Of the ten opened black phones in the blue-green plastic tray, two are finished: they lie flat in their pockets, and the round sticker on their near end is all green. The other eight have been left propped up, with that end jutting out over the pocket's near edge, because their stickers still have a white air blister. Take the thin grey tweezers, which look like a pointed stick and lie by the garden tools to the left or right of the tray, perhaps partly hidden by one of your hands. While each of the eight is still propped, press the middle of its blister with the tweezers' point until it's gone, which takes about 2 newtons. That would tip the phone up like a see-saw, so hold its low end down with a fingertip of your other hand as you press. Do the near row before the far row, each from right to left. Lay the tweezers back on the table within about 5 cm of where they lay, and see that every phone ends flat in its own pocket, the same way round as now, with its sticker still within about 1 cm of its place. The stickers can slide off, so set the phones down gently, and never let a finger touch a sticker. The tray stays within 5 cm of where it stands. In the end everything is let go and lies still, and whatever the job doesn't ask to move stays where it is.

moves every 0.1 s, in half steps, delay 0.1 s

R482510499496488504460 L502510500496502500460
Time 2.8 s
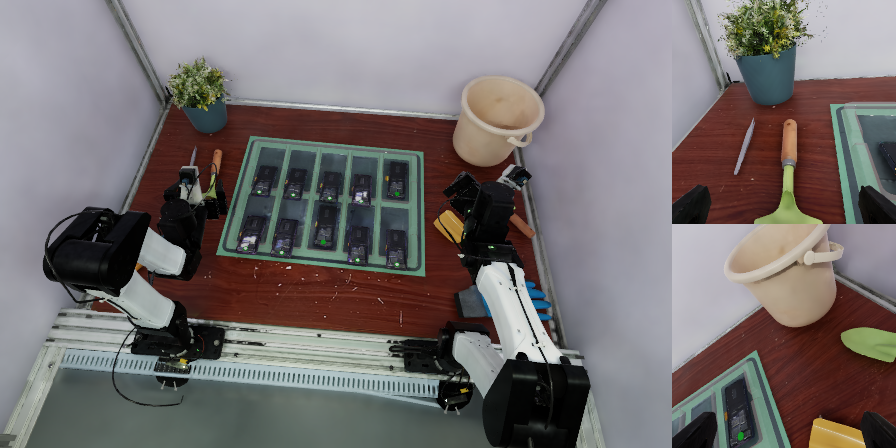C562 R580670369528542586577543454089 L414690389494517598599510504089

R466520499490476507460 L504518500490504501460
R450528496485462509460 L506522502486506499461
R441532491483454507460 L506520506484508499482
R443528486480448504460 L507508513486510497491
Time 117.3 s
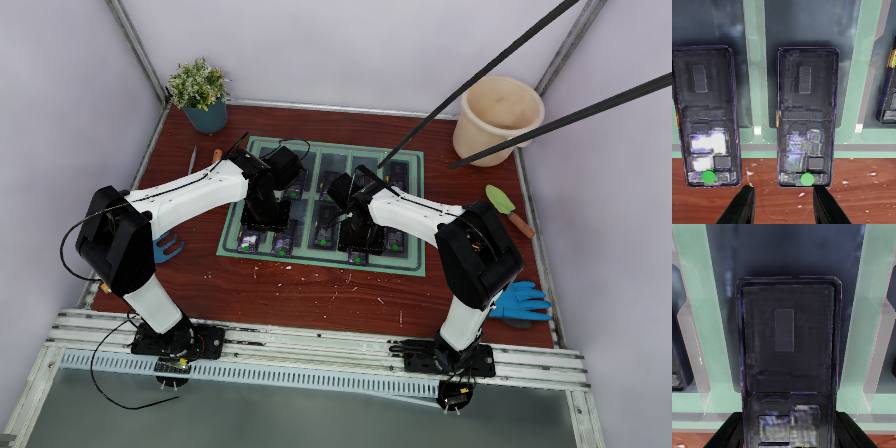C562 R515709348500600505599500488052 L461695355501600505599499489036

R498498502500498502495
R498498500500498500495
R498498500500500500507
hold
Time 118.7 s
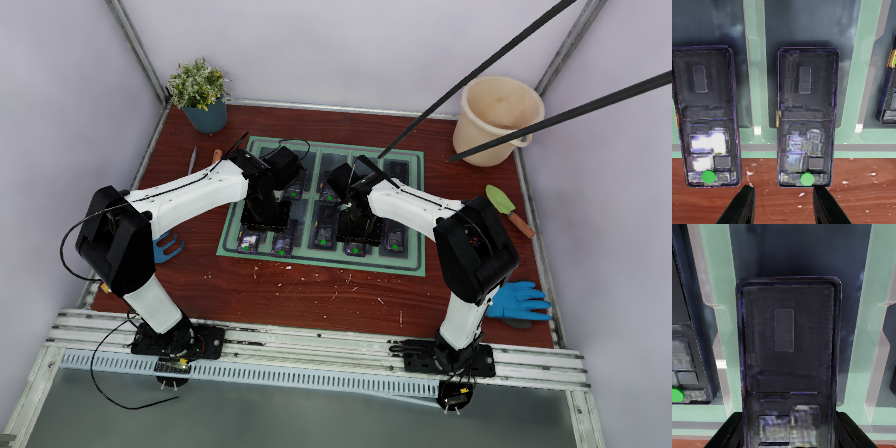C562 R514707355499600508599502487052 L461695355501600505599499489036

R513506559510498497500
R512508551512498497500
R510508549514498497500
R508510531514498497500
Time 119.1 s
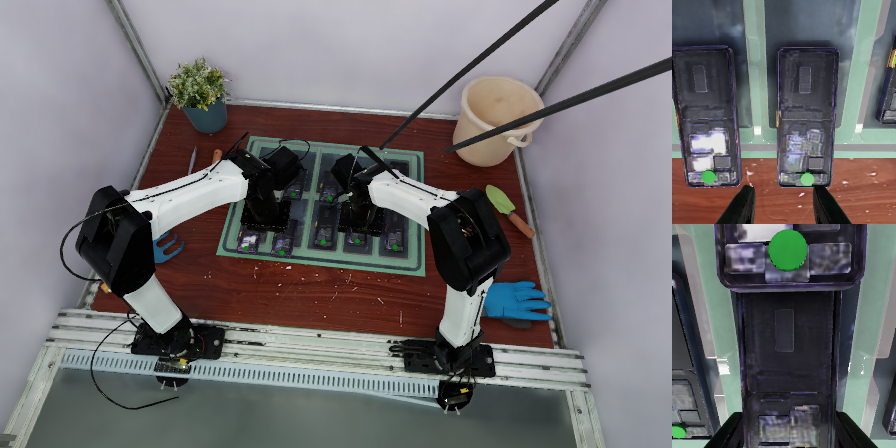C562 R515708362499600510599502487052 L461695355501600505599499489036

R508514521514498495500
R505514512514498495500
R506518502512498495500
R506516498510498495500
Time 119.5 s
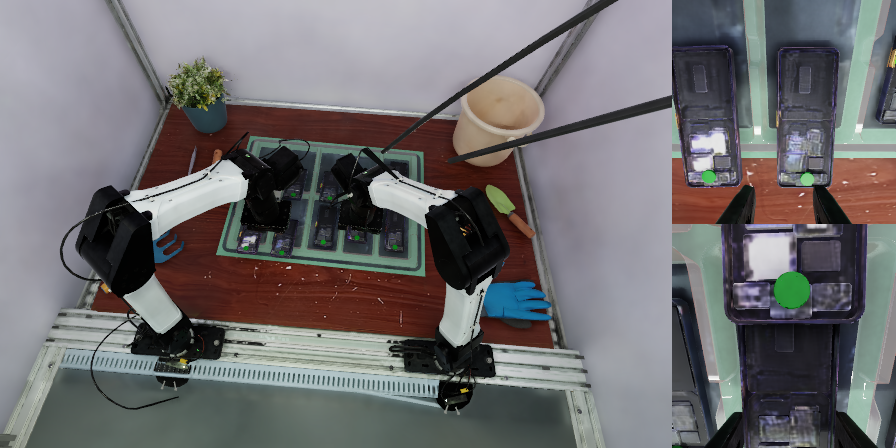C562 R515710364500599514599502487052 L461695355501600505599499489036

R500512498510498497500
R500508498510498499500
R502510498508498499500
R504508494506500500500
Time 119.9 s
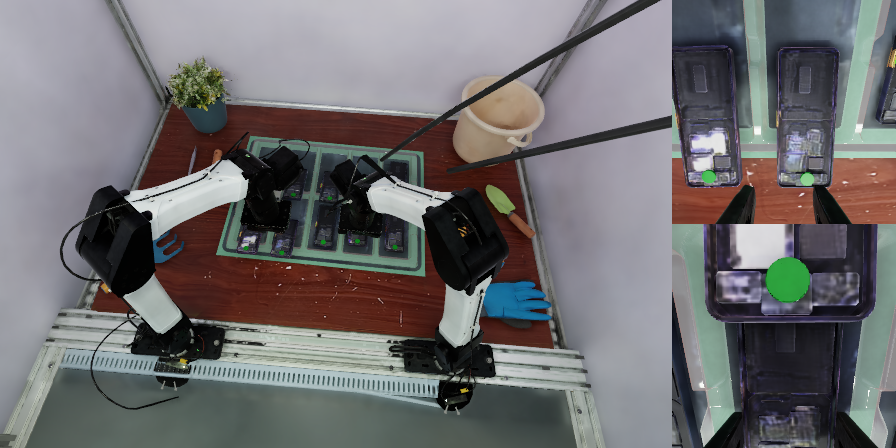C562 R515713364502599517599500488052 L461695355501600505599499489036

R505506492
R505504492
R505500492
R505500492
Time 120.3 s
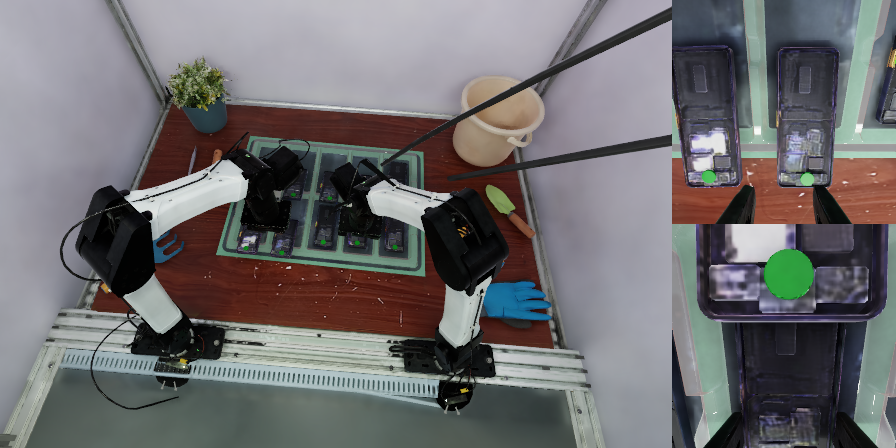C562 R515714364502598518599500488052 L461695355501600505599499489036

R505498492
R505498492
R505498492
R506498494
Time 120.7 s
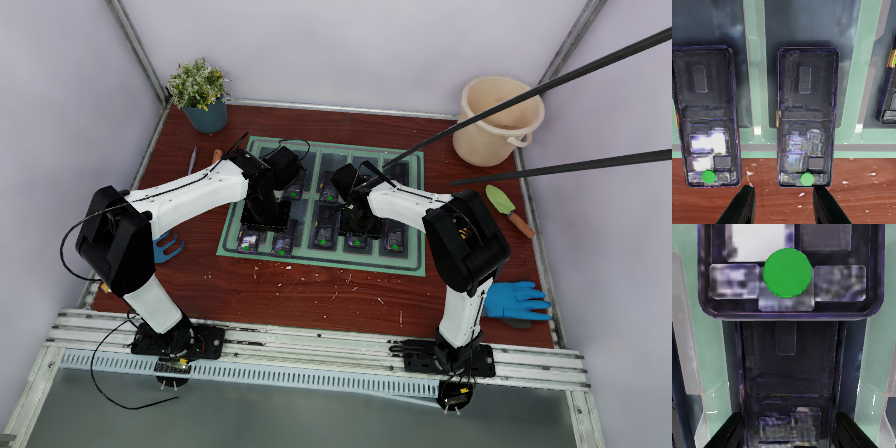C562 R516714364501598519599501488052 L461695355501600505599499489036

R504500496
R504500498
hold
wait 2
R502500498498500498514 L508500499500500500532
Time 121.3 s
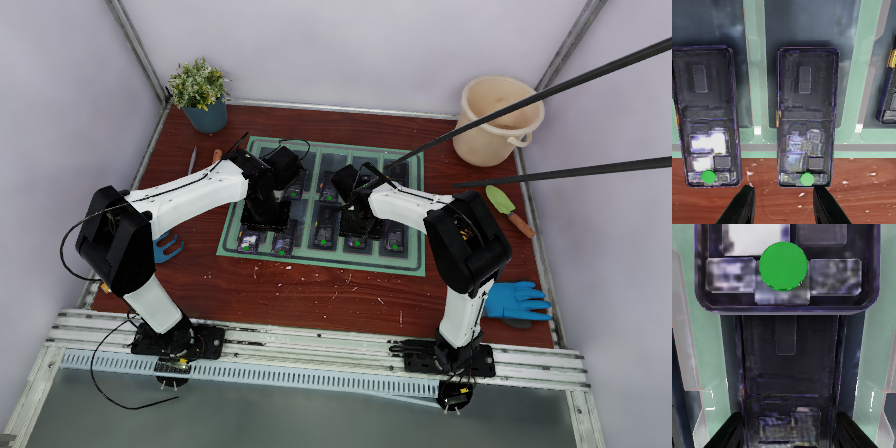C562 R516714363501598520599501488052 L461695355501600505599499489036

R502500498498500498510 L514500499500500500532
R498488502502500502505 L533512505502500498517
R495476508506500506500 L547524514506498494500
R494442506513500511500 L541540517506498494500
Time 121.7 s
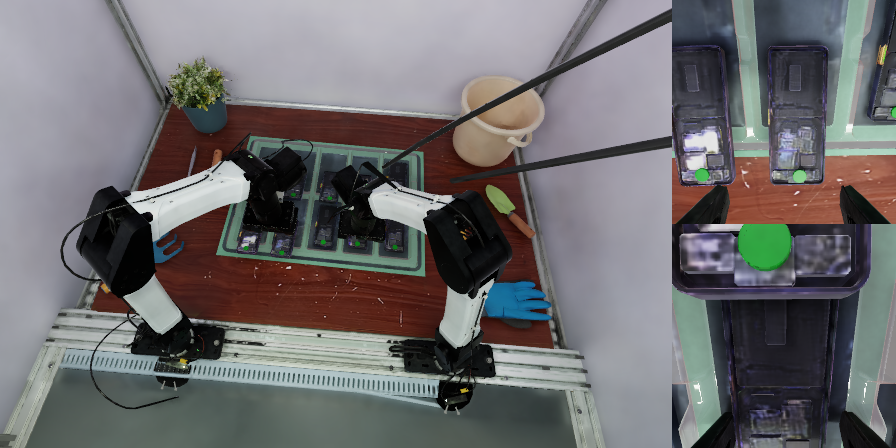C562 R517714362503598518599499488063 L464694354503600506599498488067

R494412500515498515500 L532550520506496494500
R497414512505498512500 L513550511502496500500
R500434526492498507500 L498550496496496504500
R503468544482498499500 L491546491492498507500
